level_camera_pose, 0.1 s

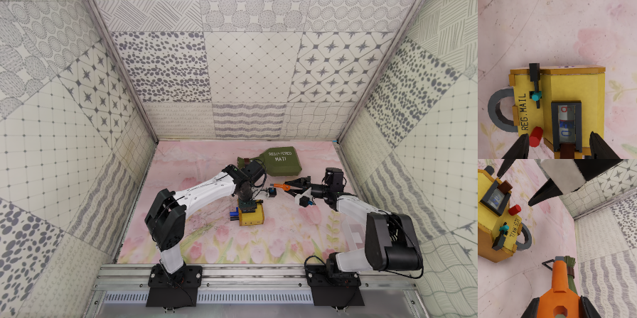R 212 718 433, -93 22 29, -3 -85 53, 33. L 54 754 379, 27 96 10, 3 10 -99, 51. Camera 882, 0 77 63, 100 0 0
R553679358407522529497415553033 L513688345527596510503510401051

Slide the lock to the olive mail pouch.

R553679358407522529497415553000 L513691343526597503506501400052
